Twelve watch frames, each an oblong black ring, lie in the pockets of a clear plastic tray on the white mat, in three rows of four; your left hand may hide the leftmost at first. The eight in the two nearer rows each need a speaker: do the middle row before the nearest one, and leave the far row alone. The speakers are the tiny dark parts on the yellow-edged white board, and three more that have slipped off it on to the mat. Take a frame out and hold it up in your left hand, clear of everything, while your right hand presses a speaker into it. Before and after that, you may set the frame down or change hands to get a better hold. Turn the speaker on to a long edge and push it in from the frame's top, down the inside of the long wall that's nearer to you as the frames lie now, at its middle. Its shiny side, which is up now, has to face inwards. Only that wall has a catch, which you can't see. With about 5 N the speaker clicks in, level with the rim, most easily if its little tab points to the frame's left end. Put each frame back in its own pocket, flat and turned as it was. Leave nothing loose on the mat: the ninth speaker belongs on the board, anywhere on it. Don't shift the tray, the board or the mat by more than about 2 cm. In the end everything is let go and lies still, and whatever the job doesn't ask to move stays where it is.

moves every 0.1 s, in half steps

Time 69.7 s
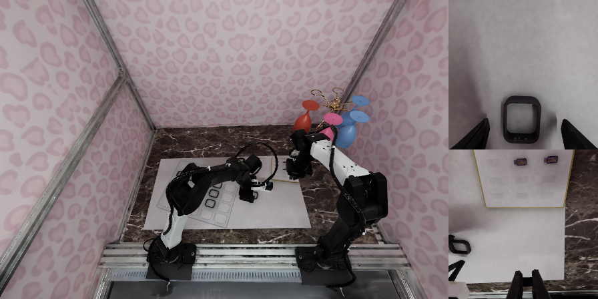C553 R570694354492600496598508484012 L526717345532594490483496402075

L506460507515460474500
L517450515520456469500
L524448519521454465500
L527448523523452464500
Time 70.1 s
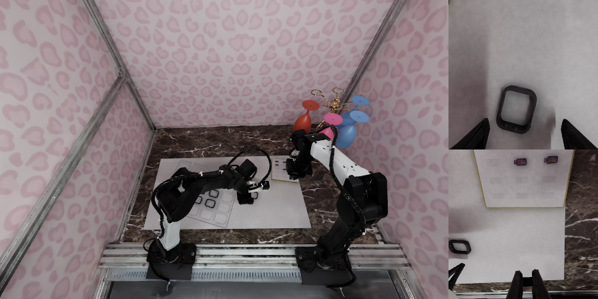C553 R570694354492600496598508484012 L524716343541591503503502400075

L525450523523450464500
L524448526523448464500
L524446528523448463500
L525444530525448462500
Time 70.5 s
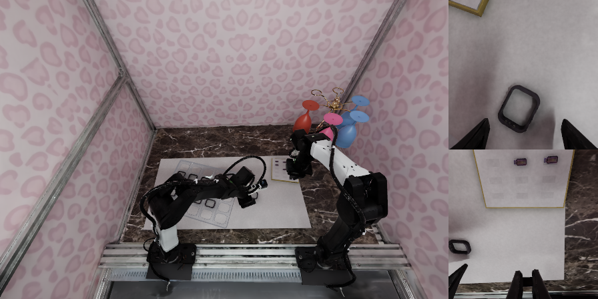C553 R570694354492600496598508484012 L524714343548586520527508404075

L523444530525448462500
L524442526525448462500
L524442526525446462500
L523444524524446460500
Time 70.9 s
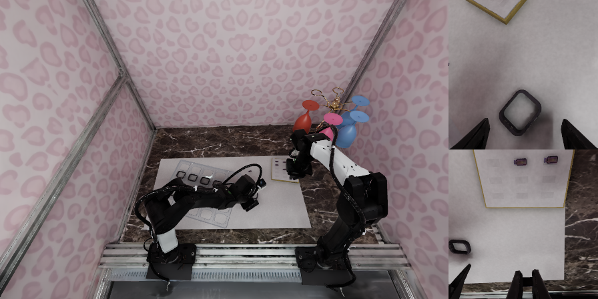C553 R570694354492600496598508484012 L526713343550578537548511413075

L521448524526446460500
L517454525526444460500
L516454525526444460500
L514460526524442460500
